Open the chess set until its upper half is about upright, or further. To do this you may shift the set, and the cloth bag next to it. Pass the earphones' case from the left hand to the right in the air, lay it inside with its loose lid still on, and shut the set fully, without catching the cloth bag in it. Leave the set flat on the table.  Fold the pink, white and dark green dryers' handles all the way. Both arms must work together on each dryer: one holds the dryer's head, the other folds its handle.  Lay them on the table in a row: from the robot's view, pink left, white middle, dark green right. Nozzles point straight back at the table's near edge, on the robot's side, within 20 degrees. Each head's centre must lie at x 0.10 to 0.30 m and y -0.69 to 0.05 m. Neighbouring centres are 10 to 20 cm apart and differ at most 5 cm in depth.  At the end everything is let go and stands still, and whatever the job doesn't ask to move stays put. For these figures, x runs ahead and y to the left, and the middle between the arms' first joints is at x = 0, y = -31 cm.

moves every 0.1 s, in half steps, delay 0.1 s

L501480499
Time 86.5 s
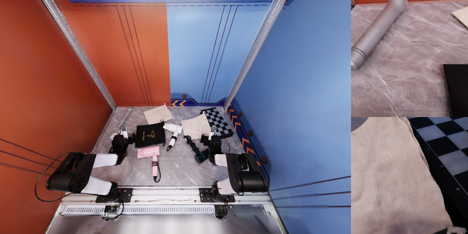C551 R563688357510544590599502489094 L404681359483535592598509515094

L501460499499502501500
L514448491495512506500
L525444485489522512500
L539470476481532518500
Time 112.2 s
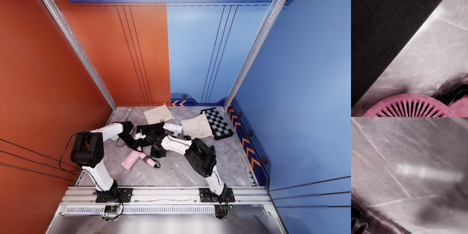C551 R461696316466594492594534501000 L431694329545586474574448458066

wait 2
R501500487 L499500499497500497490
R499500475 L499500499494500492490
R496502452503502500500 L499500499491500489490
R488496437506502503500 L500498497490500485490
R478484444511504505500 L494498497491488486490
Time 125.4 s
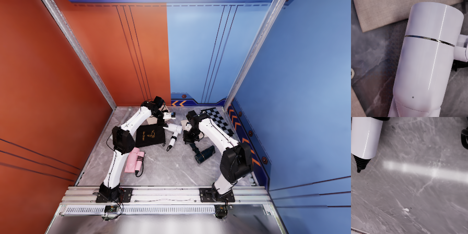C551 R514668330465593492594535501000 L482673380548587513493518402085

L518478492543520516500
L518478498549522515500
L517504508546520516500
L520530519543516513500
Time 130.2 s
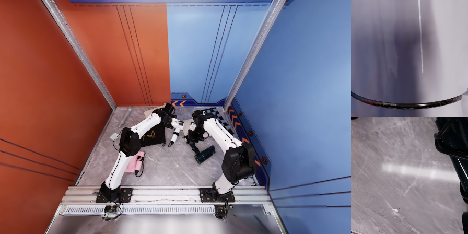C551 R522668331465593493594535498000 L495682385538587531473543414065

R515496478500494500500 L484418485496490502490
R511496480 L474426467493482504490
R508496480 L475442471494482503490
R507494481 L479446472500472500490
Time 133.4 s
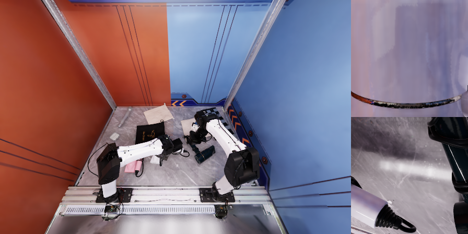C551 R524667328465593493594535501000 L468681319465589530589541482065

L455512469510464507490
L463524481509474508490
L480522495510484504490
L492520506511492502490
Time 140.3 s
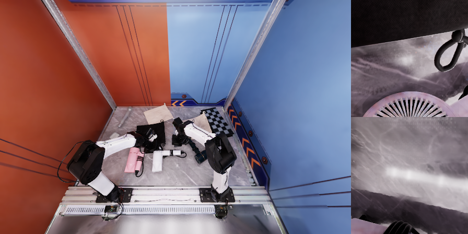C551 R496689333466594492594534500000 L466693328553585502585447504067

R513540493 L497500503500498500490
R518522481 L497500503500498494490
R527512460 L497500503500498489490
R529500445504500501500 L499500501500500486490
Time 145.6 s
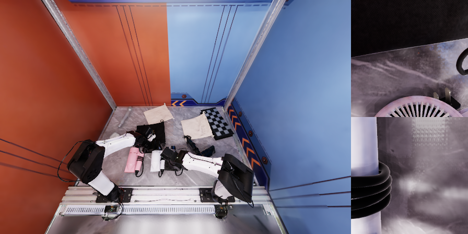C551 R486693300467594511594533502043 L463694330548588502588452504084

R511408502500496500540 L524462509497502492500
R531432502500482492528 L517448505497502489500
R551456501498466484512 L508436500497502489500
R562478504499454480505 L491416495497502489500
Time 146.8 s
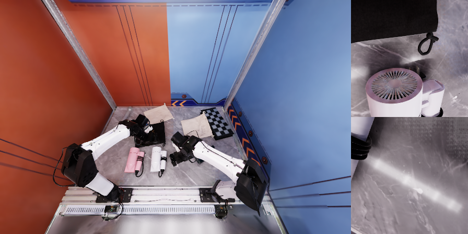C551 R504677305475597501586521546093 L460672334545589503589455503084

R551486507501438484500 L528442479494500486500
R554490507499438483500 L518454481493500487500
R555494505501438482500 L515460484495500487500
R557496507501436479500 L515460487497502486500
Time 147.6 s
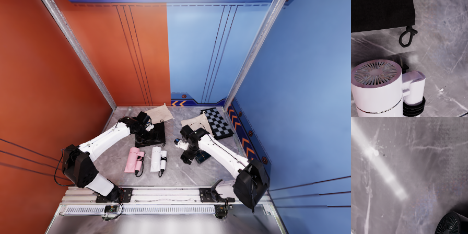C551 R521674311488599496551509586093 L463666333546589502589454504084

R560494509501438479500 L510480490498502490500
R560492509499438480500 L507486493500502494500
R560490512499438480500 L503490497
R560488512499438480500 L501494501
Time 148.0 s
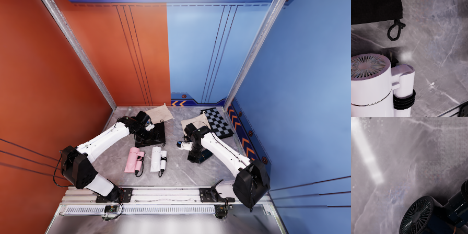C551 R530674314497600497526504597093 L465664331550587501587450504084

R558488511501438479500
R560488509501438479500
R560486509501438479500
R563484509501438479500
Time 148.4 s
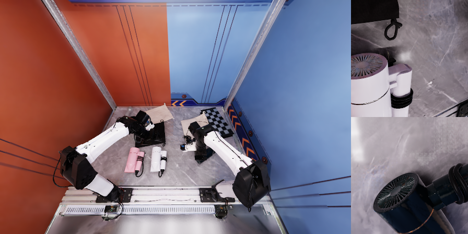C551 R538673317505600500499500600093 L465663331550586501586450504084

R560488507499440480500
R552490503498446482500
R545496499497454483500
R537498499495460485500
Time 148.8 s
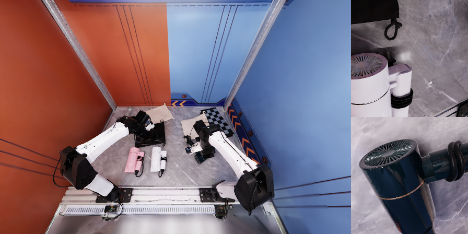C551 R546670320511599505473498596093 L465663331550586501586450504084

R531500499495468487500
R528500499497472489500
R527500498497476489500
R520500494495482490500
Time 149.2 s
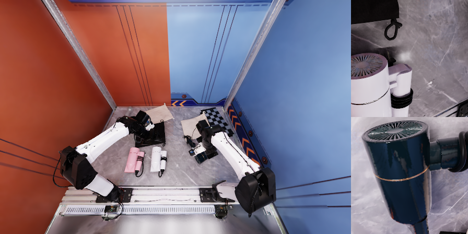C551 R550670322514599508459499591093 L465663331550586501586450504084

R520500497495482490500
R521500495495482490500
R518500495496486493500
R513500493496492493500
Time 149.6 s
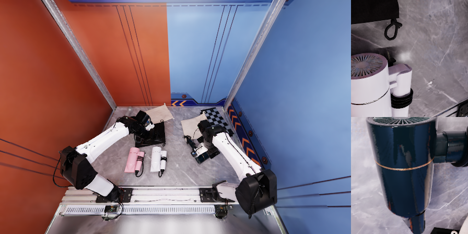C551 R552670323516598510451499587093 L465663331550586501586450504084

R508502491494496495500
R507502490494498495500
R507502490494498495500
R507504490494498495500
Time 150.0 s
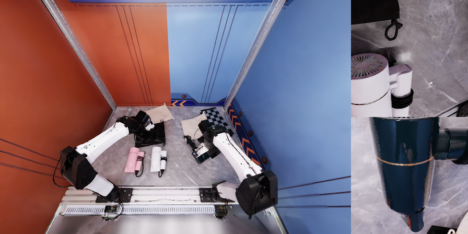C551 R553669323516598510449499586093 L465663331550586501586450504084

R507504490494500497500
R504504490494500497500
R503502491
R503502494
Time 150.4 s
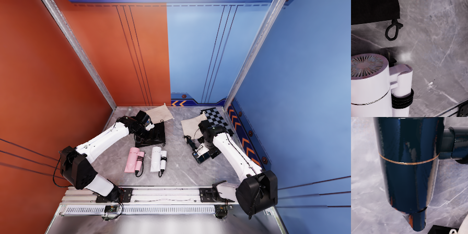C551 R553670322517598510449501586093 L465663331550587501586450504084

R501502496
hold
hold
hold
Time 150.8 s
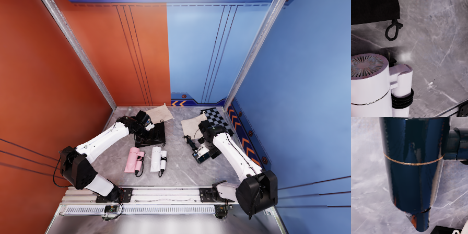C551 R553670322518598508449502586093 L465663331550587501586450504084

hold
R500518503497500503500
R500534506496500507500
R500562508495500511500
R496574516495500517500
R491556519499498516500
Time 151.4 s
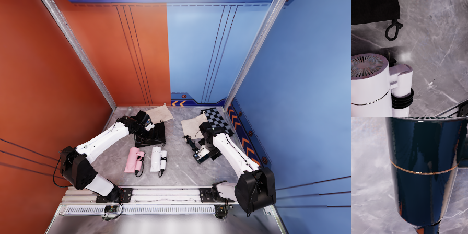C551 R555676320518598503450506586093 L465663331550587501586450504084

R487550523503498517500
R485544525506496514500
R489548520505498513500
R489542520505498510500
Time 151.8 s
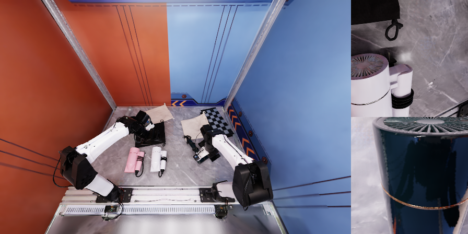C551 R556685321513599500449507586093 L465663331550587501586450504084

R489534520507498510500
R489526520509498508500
R491522516507498507500
R492516514504500507500
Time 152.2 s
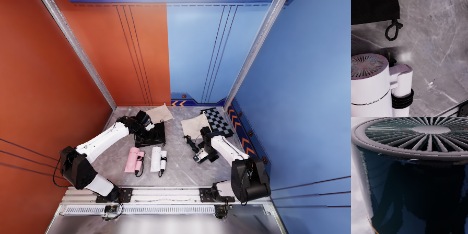C551 R556691322512599501449506586093 L465663331550587501586450504084

R492516514504500507500
R493518513504500507500
R493520510503500506500
R492516509503500506500
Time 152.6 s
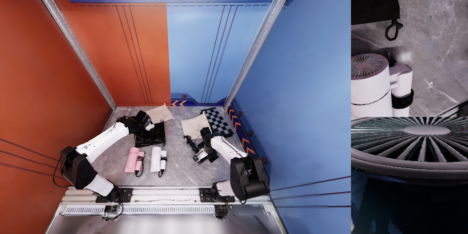C551 R556693322512599501449505586093 L465663331550587501586450504084

R490510510503500506500
R492504509503500506500
R492502509503500506500
R492502506503500506500
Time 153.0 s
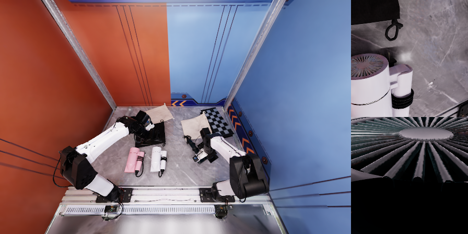C551 R556695323512599502449505586093 L465663331550587501586450504084

R493502507503500506500
R493502504
R496502504
hold
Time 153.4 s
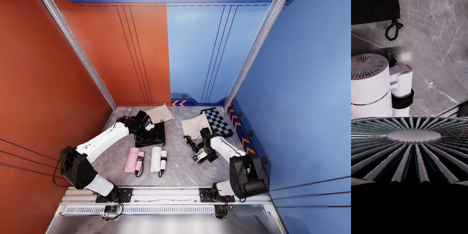C551 R555695323510599503449503586093 L465663331550587501586450504084

hold
hold
hold
R501500499500500500460
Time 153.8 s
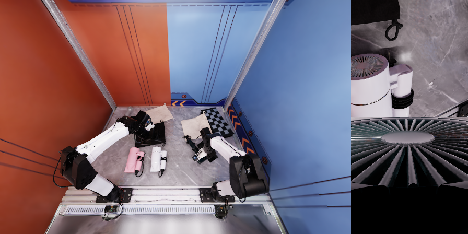C551 R555695324509600503449502586093 L465663332550587501586450504084

R501500499500500500460
R501500499500500500460
R499498501500500500460
R499498501500500500460
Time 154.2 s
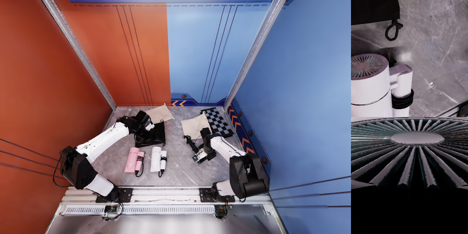C551 R555695323509600503449503586065 L465663332550587501586450504084

R499500501500500500460
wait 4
R500480506
R500460511
R499428513
R499400516
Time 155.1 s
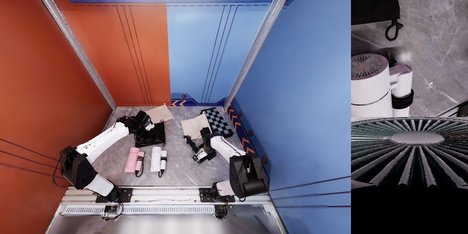C551 R555693323509600501449504586065 L465663332550587501586450504084

R489400509506514500490
R481410496506528500490
R475438482503540500490
R470458480503548500490
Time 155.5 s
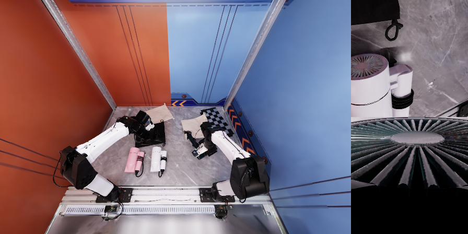C551 R553683325509600500454504589065 L465663332550587501586450504084

R470470485506554500490
R469472492507556498490
R466474498508558500490
R466474501510558501490
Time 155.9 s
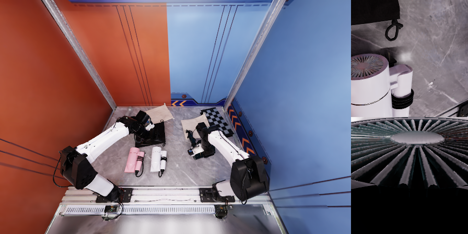C551 R549681321510599496474507596065 L465663332550587501586450504084

R465480500508560500490
R465480500508560500490
R462480500508560500490
R462478500510560501490
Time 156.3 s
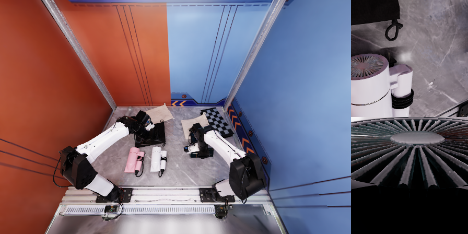C551 R544681319511599494499506600065 L465663332550587501586450504084

R460478498509560503490
R460478498509558503490
R459480500507558501490
R459480500507558501490
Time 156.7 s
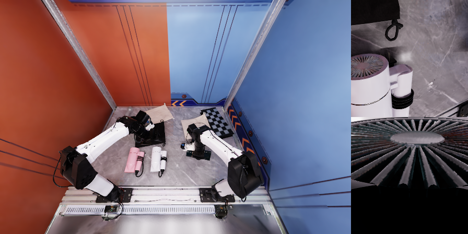C551 R538681316510599492524505597065 L465663332550587501586450504084

R459480500507558501490
R459480500508558500490
R460478498508558500490
R459478500508560500490
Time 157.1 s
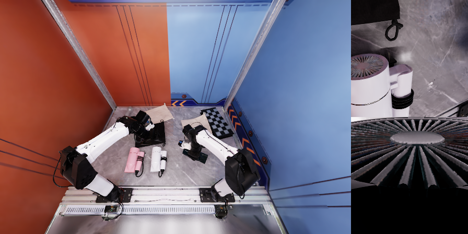C551 R532681314509599490547505588065 L465663332550587501586450504084

R462478500507560501490
R460480501507560501490
R462480500508558500490
R459480500508558500490
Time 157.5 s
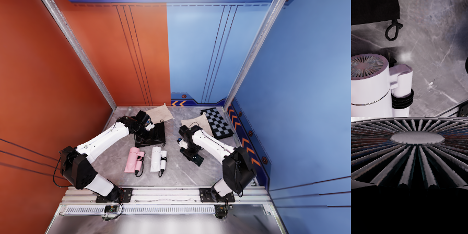C551 R526681313507599488568504573065 L465663332550587501586450504084

R459480500508558500490
R459480500507558498490
R460480501507558498490
R460480501506558500490
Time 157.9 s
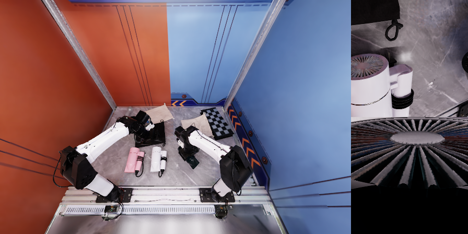C551 R519681311505599487584503554065 L465663332550587501586450504084

R460478501506558500490
R460478501507558498490
R458480501507556498490
R459480500507556498490
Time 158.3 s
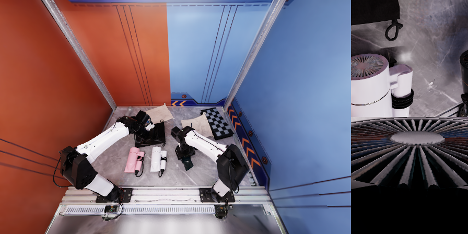C551 R512680310502599486595502531065 L465663332550587501586450504084

R462508503507552498490
R466530507508546500490
R475532509508534500490
R487538507507524501490
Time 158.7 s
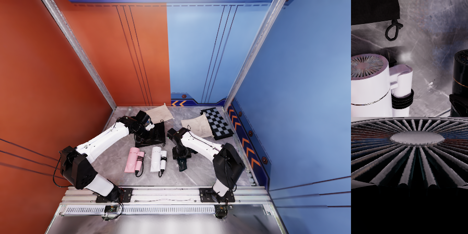C551 R507683309500599486600501510065 L465663332550587501586450504084

R495532509507514501490
R497530509507510501490
R499526510506506500490
R499514510507504501490
